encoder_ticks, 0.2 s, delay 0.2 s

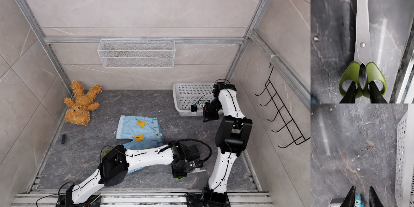R joints -10 120 110 -81 -11 -96, 399 -346 133, 1 20 -98, 100 -9 -1, 23. L joints -72 137 117 -61 5 14, 136 -180 36, -2 -16 -99, -100 -6 3, 21. Camera -120 -49 883, 65 -1 -76, -1 -100 1
1930,3415,3298,1124,1923,955,23,1227,3611,3378,1354,2102,2203,21

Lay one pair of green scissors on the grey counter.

1930,3415,3298,1124,1923,955,22,1223,3641,3387,1360,2078,2194,36
